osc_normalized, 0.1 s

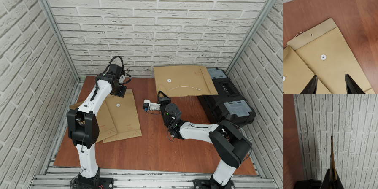R 426 -37 228, 98 18 2, -2 2 100, 5. L 469 203 174, 43 -10 -89, -29 -96 -3, 48. Camera -120 70 889, 63 0 -78, 1 -100 1

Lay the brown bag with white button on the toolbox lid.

[0.012, -0.050, 0.012, 0.005, -0.004, -0.001, 1.00, 0.002, 0.024, -0.020, -0.001, 0.000, -0.029, -0.02]
